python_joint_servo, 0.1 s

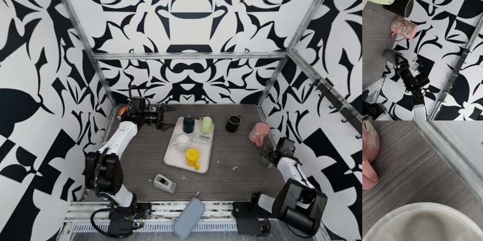R joints -29 69 35 -22 4 7, 257 -462 83, 47 -35 -81, -60 -80 0, 80. L joints -8 92 76 -18 65 -78, 375 95 284, 21 -95 -25, 40 -15 90, 90. Camera -126 63 885, 63 -1 -78, -1 -100 1
right.servo_j([-0.501, 1.202, 0.617, -0.378, 0.075, 0.114])
right.gripper.move(0.080)
left.servo_j([-0.135, 1.613, 1.323, -0.315, 1.127, -1.358])
left.gripper.move(0.090)

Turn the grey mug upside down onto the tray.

right.servo_j([-0.499, 1.160, 0.728, -0.508, 0.073, 0.115])
right.gripper.move(0.039)
left.gripper.move(0.091)
